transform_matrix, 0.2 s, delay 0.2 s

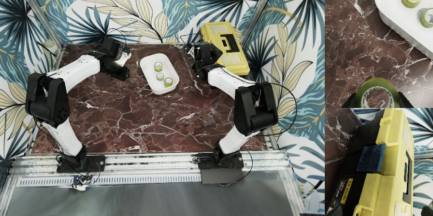R 451 -283 190, 79 -40 -46, 24 -49 84, 89. L 409 132 119, 41 -24 -88, -50 -86 0, 46. Camera -174 -34 842, 47 -2 -88, -3 -100 1
right matrix: 0.563 0.235 0.792 0.451 0.773 -0.490 -0.403 -0.283 0.294 0.839 -0.458 0.190; gripper: 0.089
left matrix: 0.761 -0.502 0.411 0.409 -0.441 -0.865 -0.239 0.132 0.475 0.001 -0.880 0.119; gripper: 0.046

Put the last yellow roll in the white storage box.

right matrix: 0.418 0.327 0.848 0.429 0.843 -0.488 -0.228 -0.274 0.339 0.809 -0.479 0.219; gripper: 0.090
left matrix: 0.705 -0.617 0.350 0.422 -0.544 -0.787 -0.290 0.075 0.454 0.014 -0.891 0.132; gripper: 0.035
